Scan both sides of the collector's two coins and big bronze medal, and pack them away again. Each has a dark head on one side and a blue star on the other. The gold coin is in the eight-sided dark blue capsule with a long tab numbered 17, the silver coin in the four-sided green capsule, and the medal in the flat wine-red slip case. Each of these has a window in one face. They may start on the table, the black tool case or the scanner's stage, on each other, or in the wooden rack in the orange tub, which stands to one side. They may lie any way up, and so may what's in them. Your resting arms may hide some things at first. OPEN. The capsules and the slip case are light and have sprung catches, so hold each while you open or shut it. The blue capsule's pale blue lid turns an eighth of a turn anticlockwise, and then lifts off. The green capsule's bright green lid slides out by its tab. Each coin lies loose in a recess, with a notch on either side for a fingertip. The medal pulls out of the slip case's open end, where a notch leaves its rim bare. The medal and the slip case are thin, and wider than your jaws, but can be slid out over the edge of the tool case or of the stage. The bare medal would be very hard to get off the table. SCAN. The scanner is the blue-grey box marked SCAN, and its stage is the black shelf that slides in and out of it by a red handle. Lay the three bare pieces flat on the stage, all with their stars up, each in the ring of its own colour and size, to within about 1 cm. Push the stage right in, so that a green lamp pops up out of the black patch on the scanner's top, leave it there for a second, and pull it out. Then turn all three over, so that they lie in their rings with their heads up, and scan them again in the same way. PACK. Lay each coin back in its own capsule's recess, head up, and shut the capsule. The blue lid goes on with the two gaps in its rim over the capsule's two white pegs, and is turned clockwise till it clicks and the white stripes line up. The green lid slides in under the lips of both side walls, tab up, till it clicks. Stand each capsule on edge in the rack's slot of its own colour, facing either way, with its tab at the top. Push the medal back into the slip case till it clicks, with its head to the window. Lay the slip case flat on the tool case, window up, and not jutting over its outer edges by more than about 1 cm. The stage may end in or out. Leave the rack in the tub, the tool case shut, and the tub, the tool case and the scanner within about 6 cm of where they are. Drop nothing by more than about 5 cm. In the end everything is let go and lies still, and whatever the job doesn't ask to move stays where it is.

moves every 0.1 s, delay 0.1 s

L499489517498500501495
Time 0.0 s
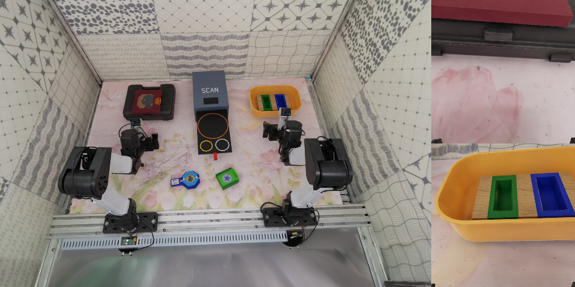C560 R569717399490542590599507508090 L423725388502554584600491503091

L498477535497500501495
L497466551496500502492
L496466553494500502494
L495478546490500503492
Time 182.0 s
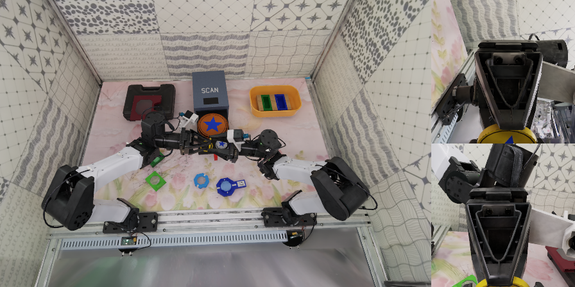C560 R496674348401490508509484598039 L496674348599510494509402485040

R500501498500499500505
hold
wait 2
L500500500500500501517
L500500500500500501517
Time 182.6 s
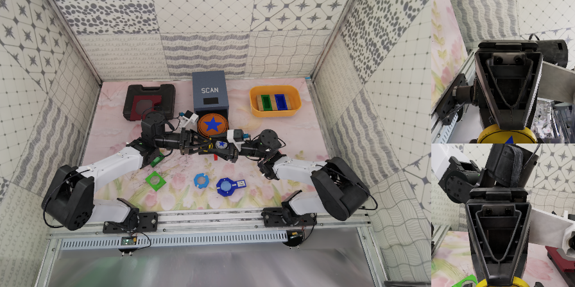C560 R496674348401491507509484598039 L496674348599510494509402485044

L500500500500500500511
L500502499
L499503499
L499502499
L488502501
L476501502499499501500
R499506504496503493500 L467500501
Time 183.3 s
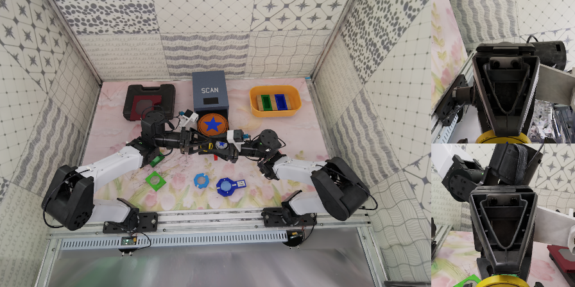C560 R496674348401491506508484598039 L494674349599510495510402484055

R499512508492506487500 L463498498
R498515512489508481500 L464504494501501507500
R497516516488510478500 L465511493503500514500
R498522517486511476500 L465513493505499520500
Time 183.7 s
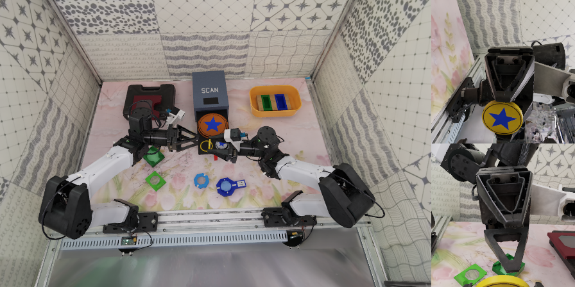C560 R495675350401506512511489599039 L482673352598518501518403482055

R499530516484512474500 L464515492506498522500
R501532514484512473500 L463521490505497524500
R502529513485512473500 L462525489504496526500
R503528513485511474500 L461523490505495526500
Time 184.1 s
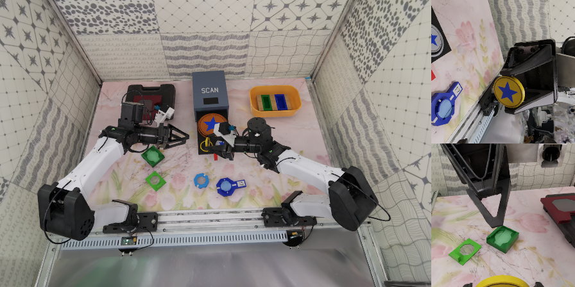C560 R494681353406527519519497598039 L473676353593536507537410477056

R504530514485511473500 L461520492506495526500
R505531513485511473500 L460518494507495526500
R505528511485511473500 L460516495507495526500
R506526510486511474500 L460516496507494526500
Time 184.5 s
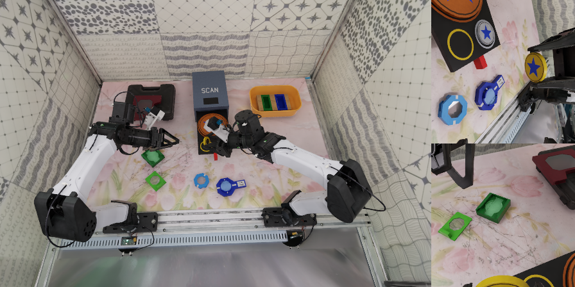C560 R493687358418552522528503596039 L462681353580557516559424474056

R507524510486511474500 L460515496507494525500
R508524509486512475500 L460514497507494525500
R508524508485512475500 L459513499507493525500
R509523508485512475500 L459513500507493526500
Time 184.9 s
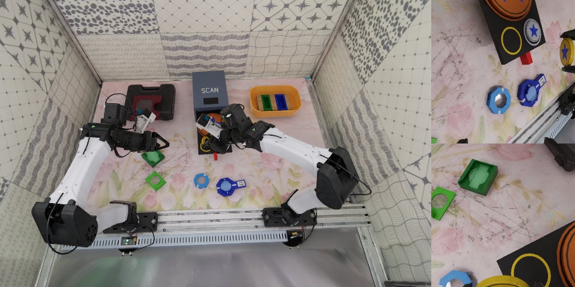C560 R492693361434572523538505592039 L451686353563573525577442474056

R509522508485512475500 L459512500507493526500
R510522507485512474500 L458512500508493525500
R511521505485512474500 L457513501508492525500
R512521503484512474500 L457514500507492525500
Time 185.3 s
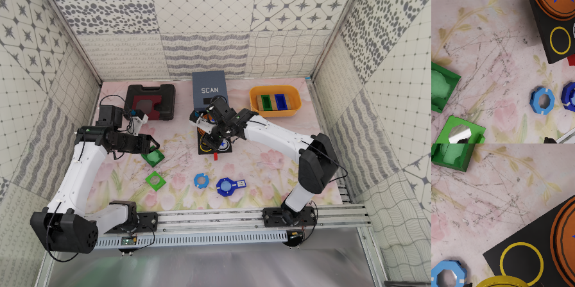C560 R491698366454587519548506588039 L440688354542583536590465475056

R513521502484512474500 L458517500506492526500
R514521501484512473500 L457517502506491526500
R515520500485511474500 L459515503507491524500
R516515496488509479500 L468511502506493518500
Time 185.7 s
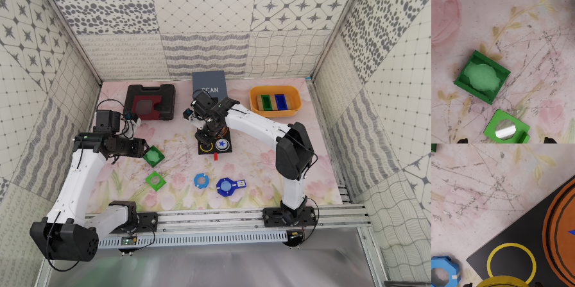C560 R489704370478597511558504581039 L429693354516588544598492481056

R518515494487509479500 L478506501504495512500
R517514494487509478500 L487503501502497507500
R513511495489507481500 L492503500501498504500
R515514492491505485500 L494503498
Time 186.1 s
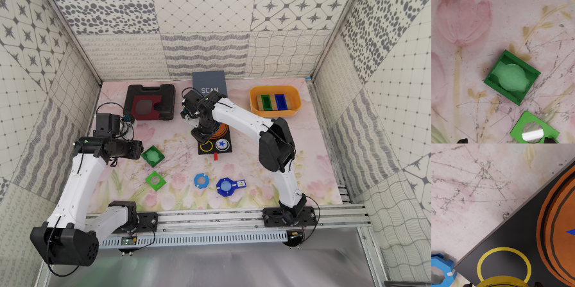C560 R489708372492600505563501577039 L425693355509588547598499482056

R518512488493503489500 L496503498
R516509491495502492500 L496504497
R513511493496502494500 L497503497
R512513494496502494500 L498502498
